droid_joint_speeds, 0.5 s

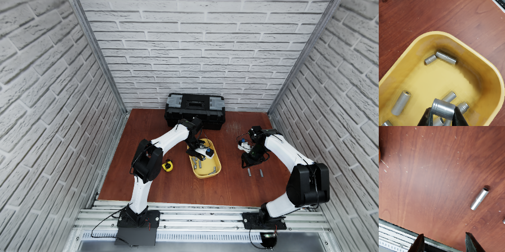R joints 6 91 68 -73 -9 -14, 248 -252 112, -12 14 -98, 33 -93 -18, 42. L joints -35 119 101 -67 32 92, 288 -8 121, -26 -47 -84, -80 60 -9, 22. Camera -113 66 891, 63 0 -78, 1 -100 1

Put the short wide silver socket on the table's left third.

[0.66, 0.37, 0.41, -0.14, 0.02, -0.95, 0.55, 0.78, -0.41, -0.52, 0.35, -0.12, -0.37, 0.88]
